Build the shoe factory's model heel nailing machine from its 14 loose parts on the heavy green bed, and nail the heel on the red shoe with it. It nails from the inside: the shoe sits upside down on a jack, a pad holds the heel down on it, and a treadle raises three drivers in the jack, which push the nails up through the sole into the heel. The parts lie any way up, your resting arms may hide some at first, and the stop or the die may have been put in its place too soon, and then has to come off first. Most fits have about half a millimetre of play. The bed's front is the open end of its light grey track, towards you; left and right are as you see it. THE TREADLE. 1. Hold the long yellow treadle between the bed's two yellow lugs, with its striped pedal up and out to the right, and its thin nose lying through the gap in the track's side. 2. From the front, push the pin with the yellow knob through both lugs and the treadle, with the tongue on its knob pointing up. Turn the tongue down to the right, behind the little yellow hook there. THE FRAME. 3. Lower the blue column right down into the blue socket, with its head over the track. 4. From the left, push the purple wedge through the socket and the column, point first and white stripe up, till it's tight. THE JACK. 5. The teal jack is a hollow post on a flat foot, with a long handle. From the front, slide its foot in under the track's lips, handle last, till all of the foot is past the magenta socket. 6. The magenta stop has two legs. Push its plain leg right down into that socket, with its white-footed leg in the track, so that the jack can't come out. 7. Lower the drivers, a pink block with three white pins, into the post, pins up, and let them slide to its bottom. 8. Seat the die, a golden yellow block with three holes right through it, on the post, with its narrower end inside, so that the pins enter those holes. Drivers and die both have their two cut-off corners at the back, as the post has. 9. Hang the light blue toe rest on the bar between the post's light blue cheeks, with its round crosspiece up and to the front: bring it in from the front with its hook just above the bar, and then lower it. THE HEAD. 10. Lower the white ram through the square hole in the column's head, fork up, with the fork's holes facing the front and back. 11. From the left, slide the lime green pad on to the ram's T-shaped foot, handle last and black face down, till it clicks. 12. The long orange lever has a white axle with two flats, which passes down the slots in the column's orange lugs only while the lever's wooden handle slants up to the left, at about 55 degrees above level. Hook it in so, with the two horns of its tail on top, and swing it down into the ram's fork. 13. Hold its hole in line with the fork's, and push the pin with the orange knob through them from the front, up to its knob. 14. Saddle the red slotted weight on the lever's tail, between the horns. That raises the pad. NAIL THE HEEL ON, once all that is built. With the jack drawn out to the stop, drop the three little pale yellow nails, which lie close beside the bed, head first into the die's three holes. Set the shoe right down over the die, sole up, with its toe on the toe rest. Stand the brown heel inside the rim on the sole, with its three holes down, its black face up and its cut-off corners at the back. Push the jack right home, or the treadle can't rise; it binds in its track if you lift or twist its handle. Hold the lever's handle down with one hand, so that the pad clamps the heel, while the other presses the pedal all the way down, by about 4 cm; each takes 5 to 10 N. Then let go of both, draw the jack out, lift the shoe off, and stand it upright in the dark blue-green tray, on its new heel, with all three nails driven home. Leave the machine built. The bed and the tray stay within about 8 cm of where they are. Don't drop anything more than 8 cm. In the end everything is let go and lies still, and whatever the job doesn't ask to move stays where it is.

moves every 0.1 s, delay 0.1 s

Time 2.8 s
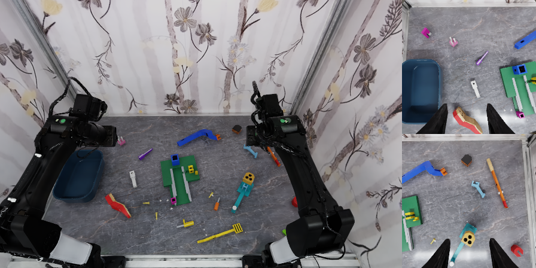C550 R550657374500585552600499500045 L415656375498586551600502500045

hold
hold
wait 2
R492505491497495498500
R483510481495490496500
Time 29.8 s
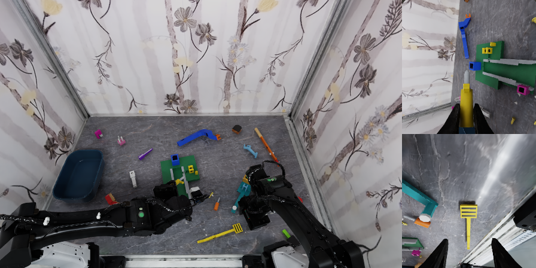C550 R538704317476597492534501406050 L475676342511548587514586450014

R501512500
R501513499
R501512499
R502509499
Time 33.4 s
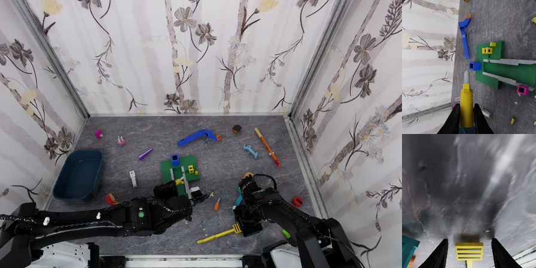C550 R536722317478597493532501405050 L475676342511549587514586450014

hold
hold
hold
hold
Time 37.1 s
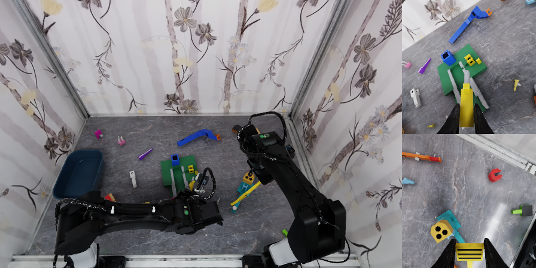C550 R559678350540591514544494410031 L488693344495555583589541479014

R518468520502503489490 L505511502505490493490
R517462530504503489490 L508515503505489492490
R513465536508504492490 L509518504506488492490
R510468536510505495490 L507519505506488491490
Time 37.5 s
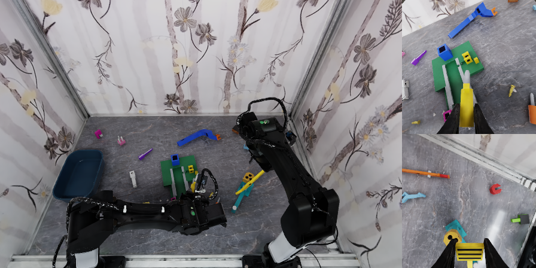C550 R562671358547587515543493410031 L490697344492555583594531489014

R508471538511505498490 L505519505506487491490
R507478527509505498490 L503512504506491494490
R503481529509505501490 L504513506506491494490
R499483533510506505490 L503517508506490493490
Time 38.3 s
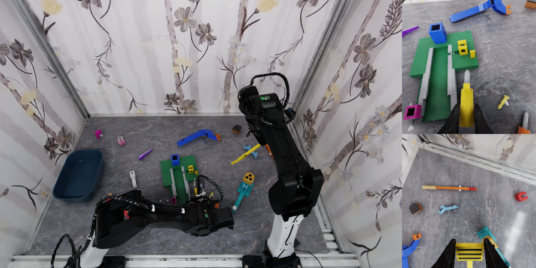C550 R560661380542587526536509407031 L494711347485554583599509512014

R478496535510507519490 L495519526506491495490
R473499533509506521490 L496512529506495498490
R475498530509506520490 L496507526505497500490
R472502526507505520490 L494506523504499504490
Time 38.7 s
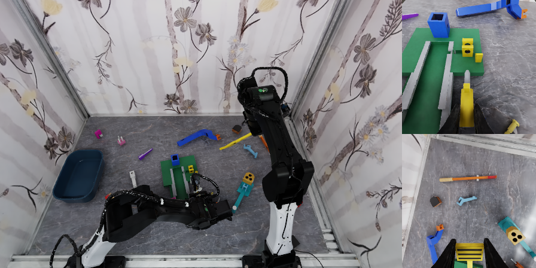C550 R553662391529591530530522407031 L493717355482554582597497523014

R467503525506505521490 L494506519503501506490
R466502526506504521490 L493507516502502508490
R462507522504504520490 L493508511501502509490
R458511518502503519490 L492509505500502509490
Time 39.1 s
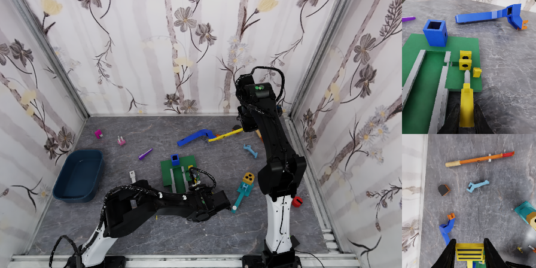C550 R545665397514594531523527407031 L493717361483552583597493524014

R453512517501502518490 L494510500500502509490
R463505515502502514490 L494510498500501509490
R466508510501502511490 L493510498500501509490
R467511504499502508490 L493510498500501509490
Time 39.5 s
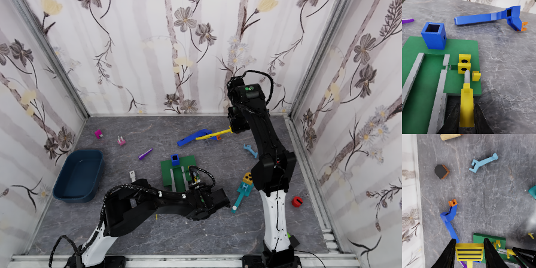C550 R534671400502596528519527406031 L493717362483552584597494523014

R463517501497501507490 L493509498500501509490
R469516503498501506490 L494505498500500507490
R472520498496501504490 L496502499501500504490
R475520494496501501490 L497499499
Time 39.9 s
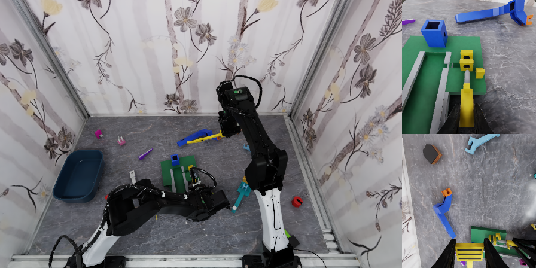C550 R524677399499598522520522405031 L491719362481551584597500523014

R473525491494501499490
R477519495496501500490
R482522490495501498490
R488523484493501496490
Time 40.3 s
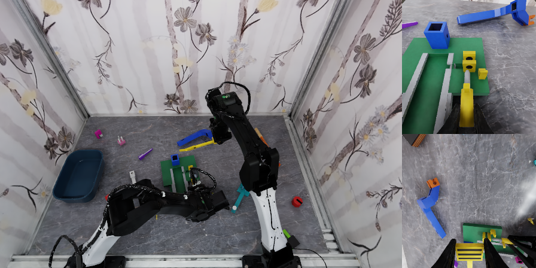C550 R516684395499599515523514404031 L491719362479550584597501523014

R489523482493501495490
R490516484495501496490
R493514486496502497490
R497512489497502497490
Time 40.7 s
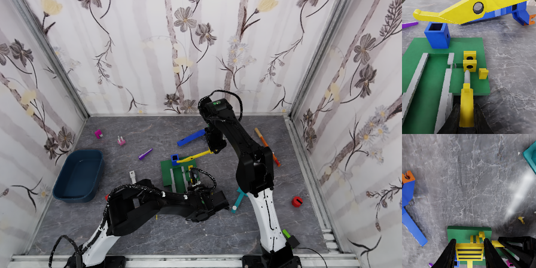C550 R513693388504600504526503403031 L490719362479550584597501523014

R499508492498503498490
R498501497
R498500500502503500490
R499501502503503501490
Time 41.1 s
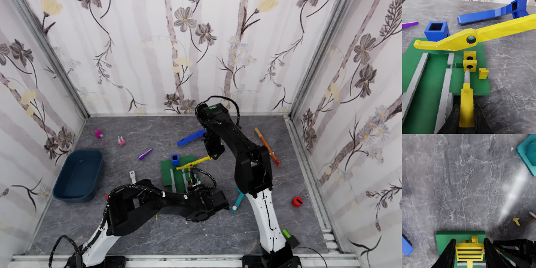C550 R512697385507600499526498403031 L490719362479550584597502523014

R500502503503502501490
R499500504504502501490
R498497505505502501490
R498495505505502501490
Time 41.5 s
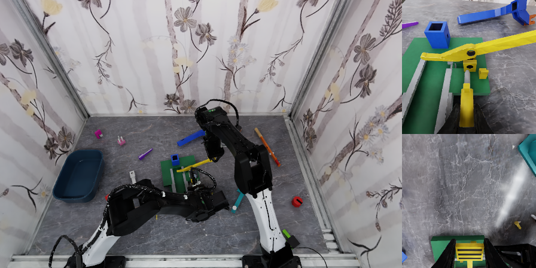C550 R512702384508600498525496403031 L490719362479550584597502523014

R499492504505502501490
R499489504505502501490
R499488504505502501490
R500488504505502501490
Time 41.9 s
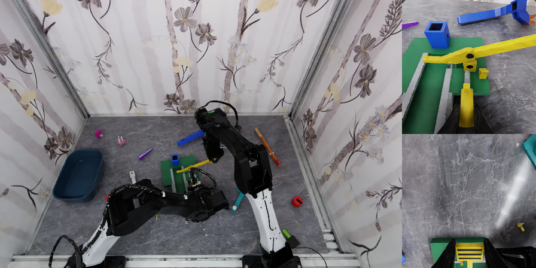C550 R512703384507600498526496403031 L490719362479550584597502523014

R500487503504502501490
R500487503504502501490
R500488503504502501490
R500488503504502501490
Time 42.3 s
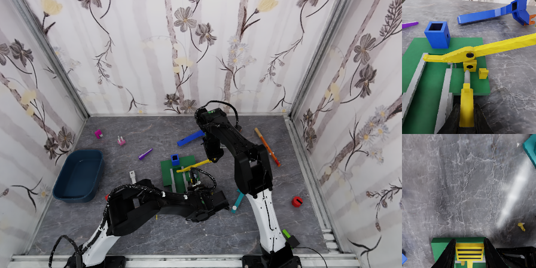C550 R512703385507600499525497403031 L490719362479550584597502523014

R500492502503501501490
R500497501
hold
R500504499
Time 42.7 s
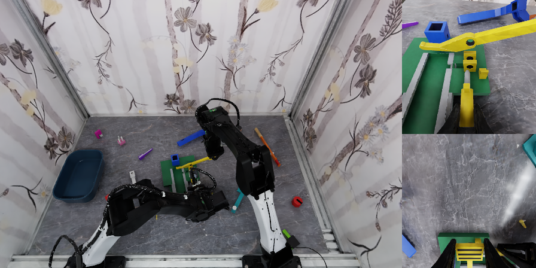C550 R512699385506600503524501403031 L490719362479550584597502523014

R500504499
R500503499
R500502500
hold
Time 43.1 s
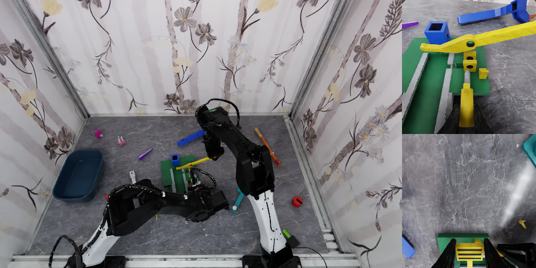C550 R512700385506600503524501403031 L490719362479550584597501523014

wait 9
R500504500
R499507500499499499490
R499509500
R499510499498499498490
R499510499
R499510499
R500508499
R500506499
R500505499
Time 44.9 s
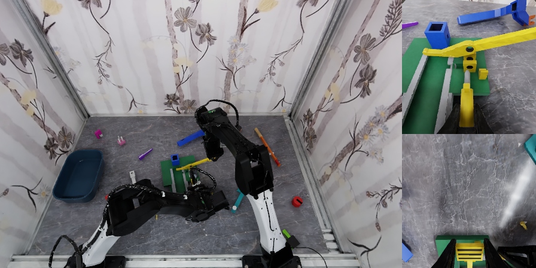C550 R511701385507600502524500403031 L490719362479550584597501523014

R500506499
R500506499
R500507499
R500507499
R500506499
R500506499
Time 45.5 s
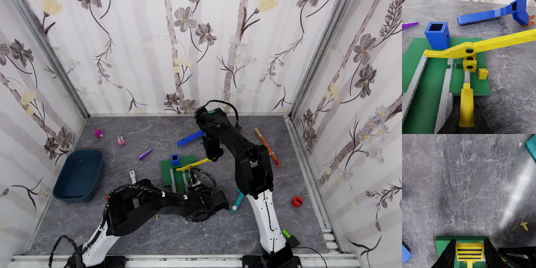C550 R511702385507600502524500403031 L490719362479550584597501523014

R500506499
R500507499
R500507499
R500506499
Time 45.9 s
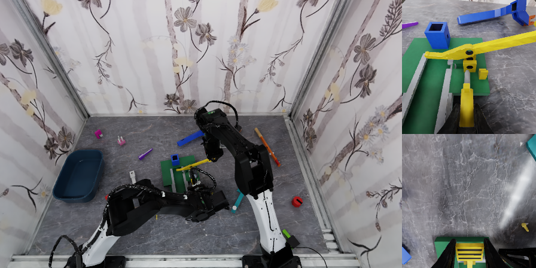C550 R511703385507600502524500403031 L490719362479550584597501523014

R500504500
R500503500
R500503500
R500503500
R500503500
R500502500
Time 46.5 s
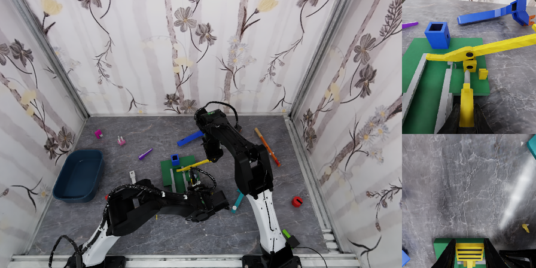C550 R511704385507600501524500403031 L490719362479550584597501523014

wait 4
R500501499
R500503500
R500505500
R500506500
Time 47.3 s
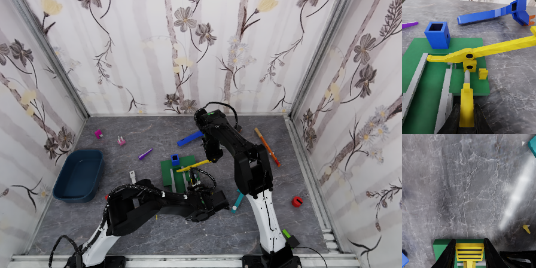C550 R511704385508600501524499403031 L490719362479550584597501523014

R500508499
R501508500
R500508500
R500507499
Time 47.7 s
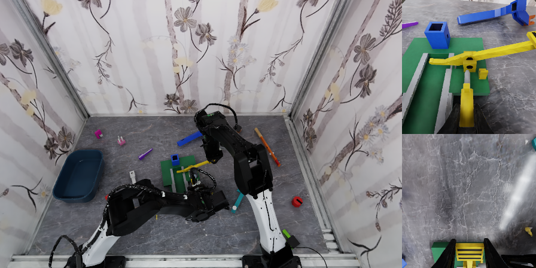C550 R511706385508600501525499403031 L490719362479550584597501523014

R500505499
R500504499
hold
hold
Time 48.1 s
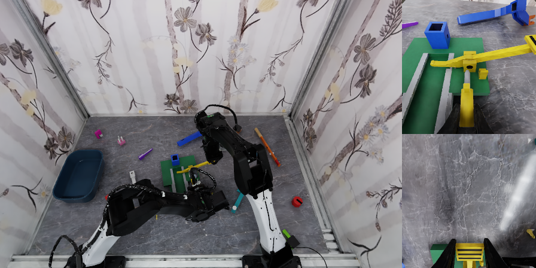C550 R511708385508600501525499403031 L490719362479550584597501523014

hold
hold
hold
hold
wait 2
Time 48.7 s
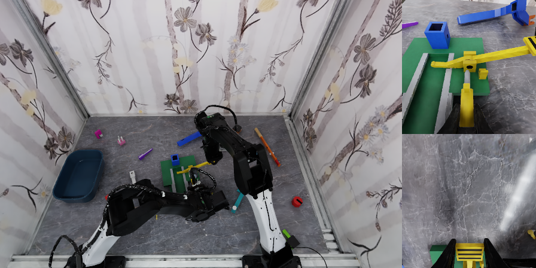C550 R511708385508600501525499403031 L490719362479550584597501523014

R501498499
R501497499
R500497499
R501497499
R500497499
R500497499
R501497499
R501497499
R500497499
R500497499
R500497499
R500497499
R500497500
R500497499
R500498499
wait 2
L502501501499500501490
L503501502498500501490
L503501503
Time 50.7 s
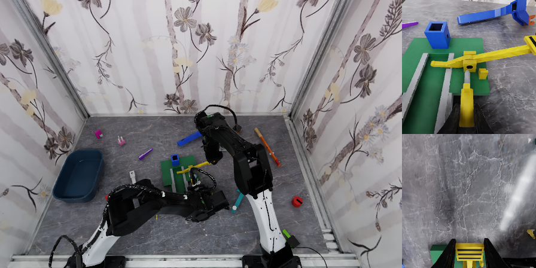C550 R511708385508600501524499403031 L490719362479551584597501523014

L504500503
L504500503
L504500504
L504500505
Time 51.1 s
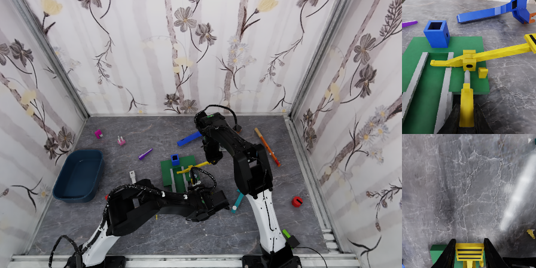C550 R511708385508600501524499403031 L491719362480552583597502523014

L504500505
L503500505
L503500506
L502500506
L502500506
L500503504
L500504503
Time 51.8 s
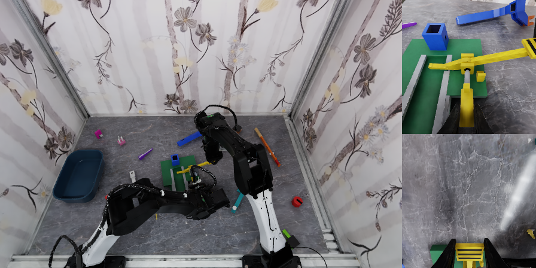C550 R511708385508600501524499403031 L491718363480552583597501523014

L500504504
L500503505
L500503504
L501503503
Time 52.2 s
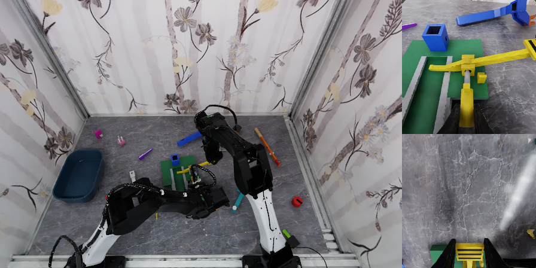C550 R511708385508600501524499403031 L491718364479552583597502523014

L502503502
L502503502
L502503502
L501503502
L501503501
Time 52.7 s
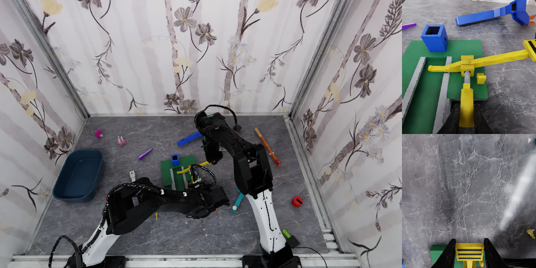C550 R511708385508600501524499403031 L491718364480552583597502523014

L500503501
L500503501
L500502500
hold
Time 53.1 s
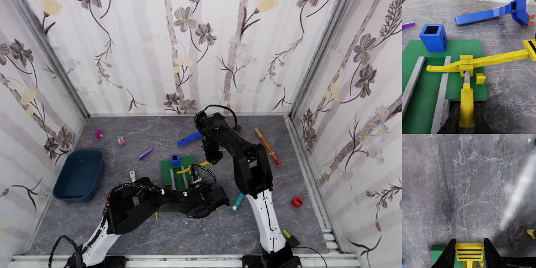C550 R511708385508600501524499403031 L491719365480552583597502523014

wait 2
L499501501
L498500503
L497499505
L497499506501499500490
L497499507
L497499507
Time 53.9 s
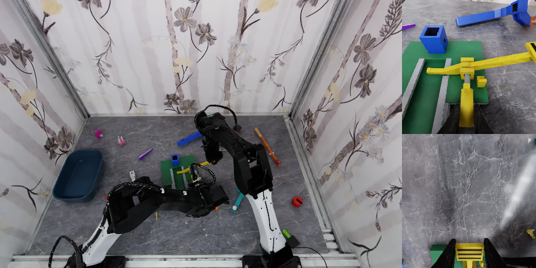C550 R511708385508600501524499403031 L491719366479552583597502523014

L496499508
L496499511
L496499512
L496499513
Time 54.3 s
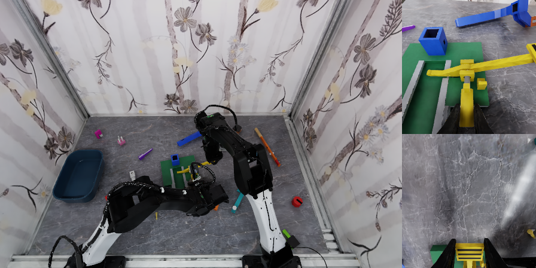C550 R511708385508600501524499403031 L490719367479551583597503523014

L495498514
L495498514501498498490
L496498513
L496498511
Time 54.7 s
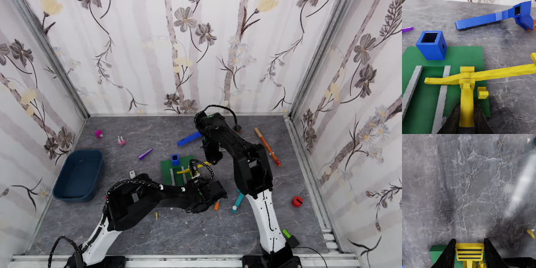C550 R511708385508600501524499403031 L489719370479552583597502523014

L496498509
L496498507
L497498507
L497498507
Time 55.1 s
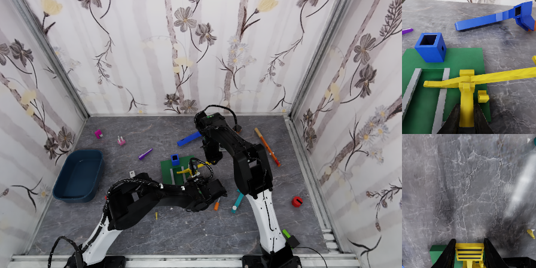C550 R511708385508600501524499403031 L489719371479552583597503523014

L497498507
L496498507
L496498507
L497498507
L497498507
R499499503501500501490 L497498507
R498500504 L497498507
R498500504502500501516 L497498507
R498500504502500501516 L497498507
R498500504502500501514 L497498507
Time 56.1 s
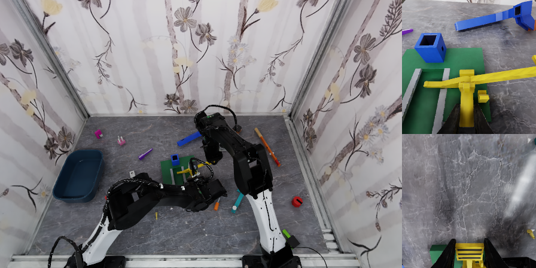C550 R511708385508600500525498403038 L489719371479552583597504523014

R498502508503502500500 L497498506502498498490
R498505510504503500500 L497498506
R498506511504503500500 L497498505
R499494508503503500500 L497498505
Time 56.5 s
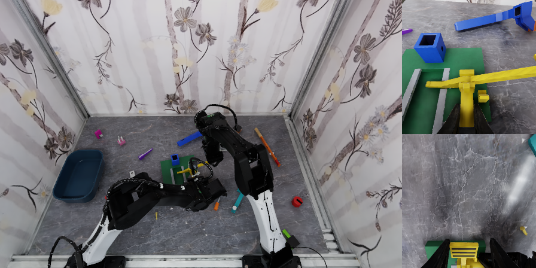C550 R511706384507600499527498404046 L489719371479552583597503523014

R500482504501503499500 L497498505
R497469508505502500500 L497498505
R495464511507502500500 L497498505
R496473509506502500500 L497498505
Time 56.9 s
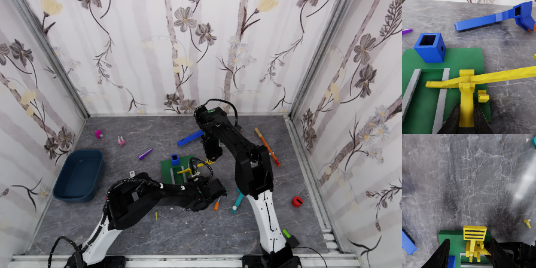C550 R509699387504600505526504403046 L489719371479552583597503523014

R495472512509501501500 L497499502501499500490
R494472515511501502500 L498500500500500500490
R493470518514501503500 L498501498500500501490
R492461522517501505500 L498501498500500501516
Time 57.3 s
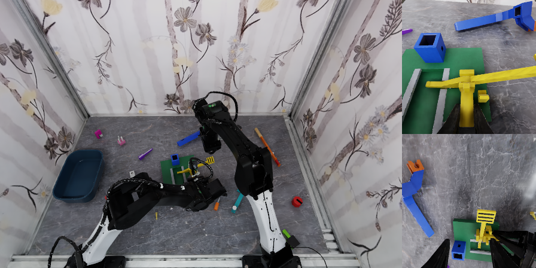C550 R507690390501599514525513404046 L489719371479552583597503523014

R492456522519501506500 L498501498500500501516
R491450525521501507500 L498501498500500501513
R491446525522500507500 L500495492
R492444525523499508500 L503489486
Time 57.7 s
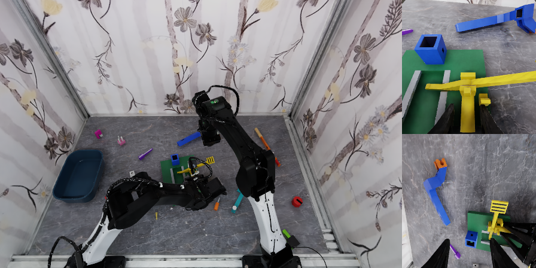C550 R505680394496596527524527407046 L489719372479551583597502524028

R492444524523499507500 L504483483
R493435524526497508500 L506469480497502503500
R494425526529495508500 L509456478496504504500
R495424523529494507500 L506454483493506505500
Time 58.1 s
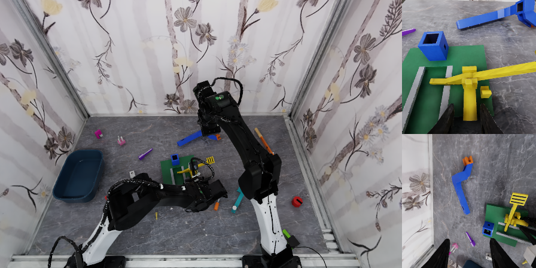C550 R503666399489590543523544413046 L489717369477553582597508523028

R498426521529494506500 L502459489491508506500
R500431518527494504500 L498471492488509508500
R500450516521496503500 L498483492489508507500
R501452515520495501500 L497486494488508508494
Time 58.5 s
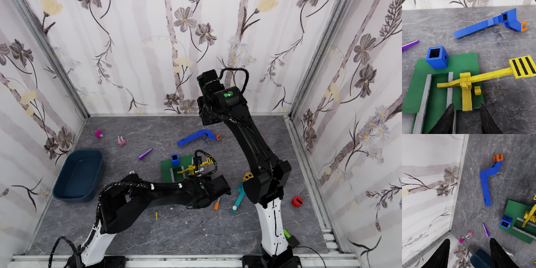C550 R502649401480578559526562426046 L491708368479556580598514516028

R502449515522494500500 L497484496488510508494
R504442514524493500500 L498480498488511507500
R507432512527492500500 L498479498486512507495
R509428510528490498500 L498478498485514508495
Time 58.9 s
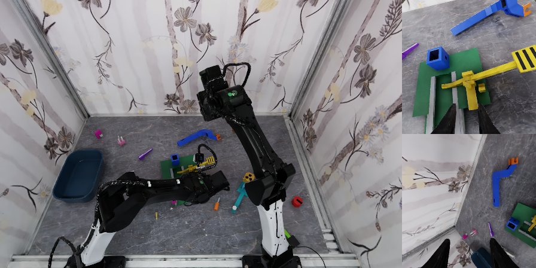C550 R502641402477571566532570436046 L490707368479563575597525507022

R507436510526491498500 L499480497487513506500
R506437508526489496500 L498481496486515507495
R506439506527487493500 L498482496484517508495
R508439505528486490500 L498480497483519508493
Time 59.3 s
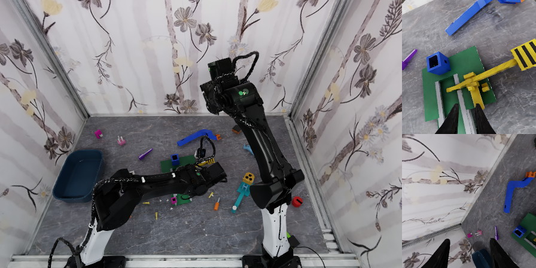C550 R505628402474560575541578452046 L488705370481570569594533492016

R509439504529485488500 L497479497482521507500
R509444503527484485500 L497480495482523507495
R508452504526484483500 L498481494483524506500
R507460505524484481500 L499482494483525505500
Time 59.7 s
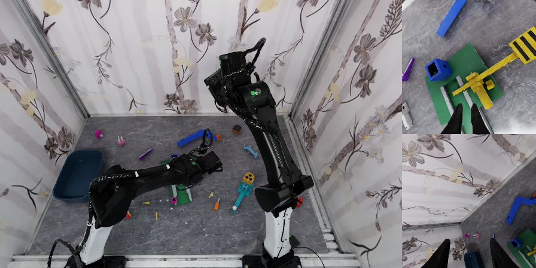C550 R509617401470550581557578473046 L486703373484579559587539470007

R507464504523484480500 L500482494484526504500
R507466503523484480500 L501481494484526503494
R507467502523484480500 L501480494485527502494
R507469501523484479500 L502481493486528500500
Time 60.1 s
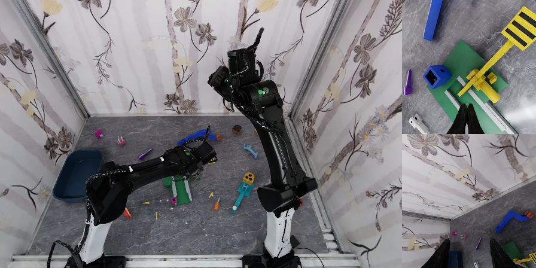C550 R513614401467547582574566492046 L485703374490587549575539446000

R507473502522484479500 L502483492486528499500
R507479504521484478500 L502484492487528498500
R507483506519484478500 L504482494488529497500
R506487506518483478500 L505485494490529496500
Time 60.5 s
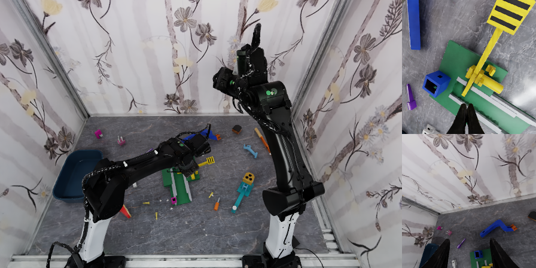C550 R517612400465546582587548510046 L483703376497592538558532426000

R506489505518483478500 L506488494490530495500
R507494503517482477500 L507498494491529494500
R508496502516482477500 L508505495491528493500
R509496501517481478500 L509512494493521494500
